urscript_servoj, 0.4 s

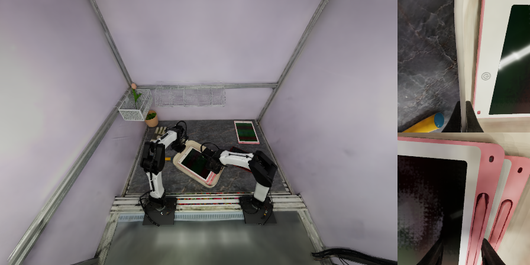R joints 51 106 66 -45 0 79, 214 -38 26, 4 7 -100, -49 -87 -8, 45. L joints -14 112 83 -60 2 18, 353 207 59, -1 -5 -100, -54 -84 5, 3. Camera -110 62 879, 63 -1 -78, -1 -100 0
servoj([0.8831, 1.8495, 1.1560, -0.7880, -0.0036, 1.3862]) # right
rq_move(131) # right
servoj([-0.2527, 1.9518, 1.4495, -1.0482, 0.0270, 0.3200]) # left
rq_move(248) # left

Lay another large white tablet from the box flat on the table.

servoj([0.8667, 1.8015, 1.0346, -0.6590, -0.0615, 1.2225]) # right
rq_move(129) # right
servoj([-0.2633, 2.0029, 1.4209, -1.0676, 0.0318, 0.3234]) # left
rq_move(255) # left
